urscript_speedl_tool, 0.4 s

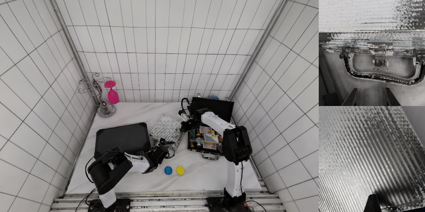R 173 797 520, -43 90 11, 81 33 49, 0. L 3 859 398, 11 69 71, 91 21 -35, 36. Camera 877, 2 73 68, 100 -2 0

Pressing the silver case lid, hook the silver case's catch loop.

speedl(in_tool([0.000, 0.000, 0.000, 0.00, 0.00, 0.00]), a=5) # right
rq_move(255) # right
speedl(in_tool([-0.004, 0.000, 0.002, -0.05, 0.11, -0.06]), a=5) # left
rq_move(159) # left
